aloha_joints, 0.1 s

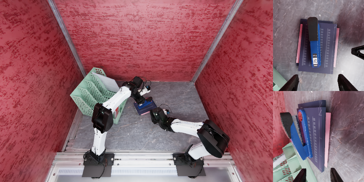R joints 43 87 37 9 15 103, 319 -74 77, 71 30 -63, -58 -25 -77, 36. L joints -32 118 110 -59 13 26, 397 15 159, 22 -39 -89, -87 -49 0, 60. Camera -120 64 894, 64 -1 -77, 0 -100 1
[-0.553, 2.058, 1.925, -1.021, 0.221, 0.452, 0.68, 0.753, 1.525, 0.654, 0.156, 0.259, 1.803, 0.41]

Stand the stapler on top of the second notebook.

[-0.553, 2.058, 1.925, -1.021, 0.221, 0.452, 0.68, 0.753, 1.525, 0.654, 0.156, 0.259, 1.803, 0.41]
